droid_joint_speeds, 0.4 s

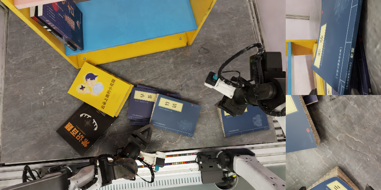R joints -5 73 57 -68 -11 -60, 225 -288 135, 13 19 -97, 82 -58 0, 66. L joints -82 99 17 59 -36 72, 140 -28 65, 66 -66 -34, -31 17 -93, 38. Camera 142 -7 756, 18 -1 -98, -9 -100 0

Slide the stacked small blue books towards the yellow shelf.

[0.00, 0.00, 0.00, 0.00, 0.00, 0.00, 0.29, -0.04, -0.08, -0.03, -0.06, -0.04, -0.02, 0.58]
